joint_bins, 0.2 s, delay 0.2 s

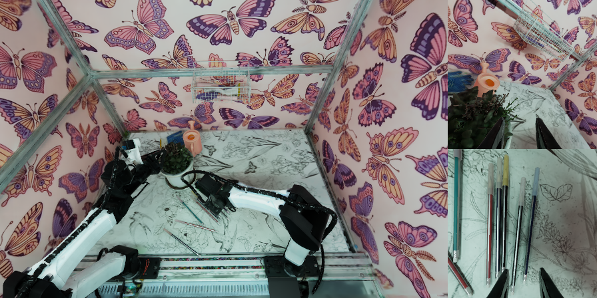R joints 56 96 64 -37 13 2, 236 -19 83, 36 16 -92, 75 -63 18, 35. L joints -13 56 37 14 13 -30, 342 187 299, 89 -44 -9, -33 -78 54, 33. Camera -119 -64 864, 64 1 -77, -1 -100 -2

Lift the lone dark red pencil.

136 148 157 109 121 123 91 127 128 128 129 127 128 86
